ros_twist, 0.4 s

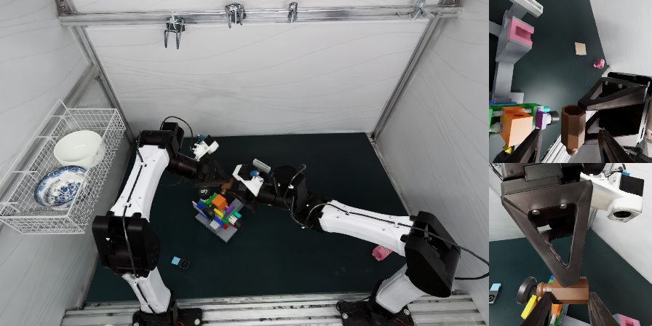R 305 100 256, 46 86 -22, 88 -43 17, 35. L 318 140 263, -1 -79 -61, -39 -56 73, 59. Camera -129 82 875, 64 -2 -77, -4 -100 -1

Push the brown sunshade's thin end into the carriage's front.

right_twist: {linear: {x: 0.000, y: 0.000, z: 0.000}, angular: {x: 0.00, y: 0.00, z: 0.00}}
right_gripper: {position: 0.023}
left_twist: {linear: {x: 0.001, y: -0.016, z: -0.012}, angular: {x: 0.01, y: 0.00, z: 0.01}}
left_gripper: {position: 0.058}
